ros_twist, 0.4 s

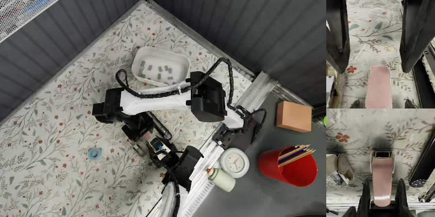R 246 -32 76, -41 8 -91, -13 -99 -2, 42. L 210 -32 28, 89 -11 -44, -13 -99 -3, 47. Camera 139 -8 760, 18 -21 -96, -76 -65 0

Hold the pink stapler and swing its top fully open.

right_twist: {linear: {x: -0.005, y: 0.001, z: -0.002}, angular: {x: 0.01, y: 0.04, z: 0.00}}
right_gripper: {position: 0.040}
left_twist: {linear: {x: -0.002, y: 0.008, z: -0.054}, angular: {x: 0.03, y: 0.03, z: -0.02}}
left_gripper: {position: 0.048}
